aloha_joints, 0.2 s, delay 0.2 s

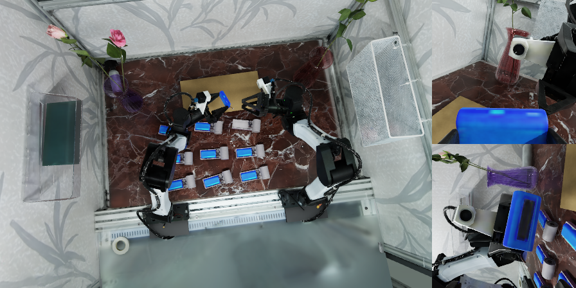R joints 10 107 56 37 -67 73, 400 -76 191, 21 97 -11, 3 -12 -99, 74. L joints -20 122 56 67 47 -14, 431 15 163, 38 -92 2, -90 -37 23, 68. Camera 108 72 1103, 16 -2 -99, -11 -99 0
[-0.347, 2.121, 0.985, 1.165, 0.819, -0.243, 0.72, 0.182, 1.875, 0.969, 0.649, -1.162, 1.276, 0.79]

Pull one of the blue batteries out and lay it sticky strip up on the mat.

[-0.364, 2.122, 1.021, 1.336, 0.843, -0.289, 0.59, 0.218, 1.851, 0.954, 0.779, -1.102, 1.526, 0.79]
